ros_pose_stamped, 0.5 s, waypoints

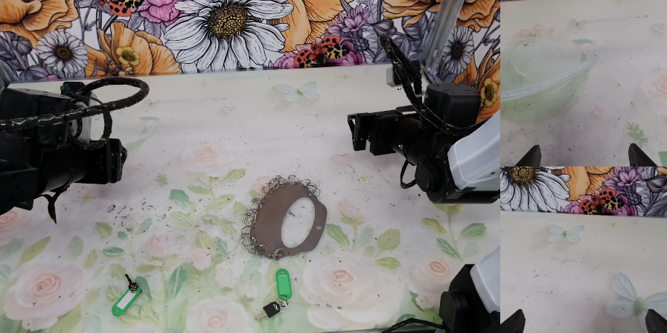R 386 -296 101, 94 16 -30, 15 -99 -3, 93. L 332 196 96, 81 -11 -58, -14 -99 0, 68. Camera -137 -39 512, 71 -3 -71, -6 -100 -2
right_pose: {position: {x: 0.3862, y: -0.2960, z: 0.1009}, orientation: {x: -0.804, y: -0.055, z: -0.590, w: 0.056}}
right_gripper: {position: 0.0930}
left_pose: {position: {x: 0.3322, y: 0.1958, z: 0.0961}, orientation: {x: 0.886, y: -0.064, z: 0.459, w: 0.031}}
left_gripper: {position: 0.0678}

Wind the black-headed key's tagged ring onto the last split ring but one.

left_pose: {position: {x: 0.2789, y: 0.1084, z: 0.0896}, orientation: {x: 0.937, y: -0.114, z: 0.329, w: 0.033}}
left_gripper: {position: 0.0604}
